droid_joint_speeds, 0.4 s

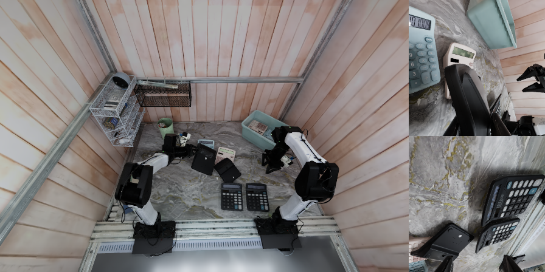R joints -4 98 84 -90 -14 84, 252 -278 151, -23 27 -94, -97 -5 22, 46. L joints -12 98 54 5 55 -34, 372 86 152, 28 -89 -37, -28 -44 86, 27. Camera -120 66 893, 63 -2 -78, -3 -100 0

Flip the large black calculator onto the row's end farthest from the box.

[0.18, 0.05, 0.57, -0.01, -0.13, -0.29, 0.43, -0.54, -0.48, 0.35, -0.65, -0.88, 0.91, 1.00]
